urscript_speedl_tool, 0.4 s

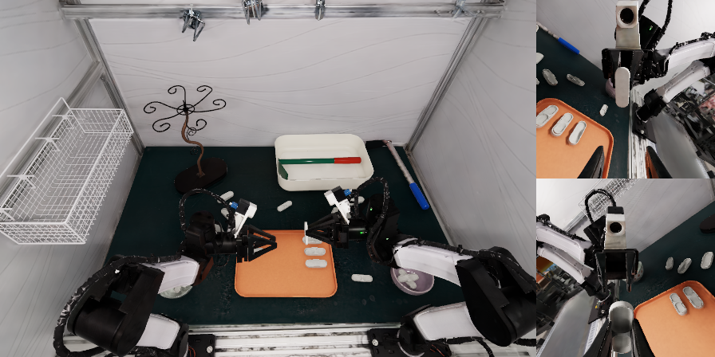R 117 658 378, -100 7 -2, 3 60 80, 18. L 13 673 354, 100 4 5, 6 -61 -79, 37. Camera 865, 1 76 65, 100 -1 0

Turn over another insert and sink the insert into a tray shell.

speedl(in_tool([-0.024, 0.021, -0.005, -0.24, -0.61, -0.23]), a=5) # right
rq_move(221) # right
speedl(in_tool([0.032, -0.088, -0.049, 0.38, -0.35, 0.11]), a=5) # left
rq_move(150) # left
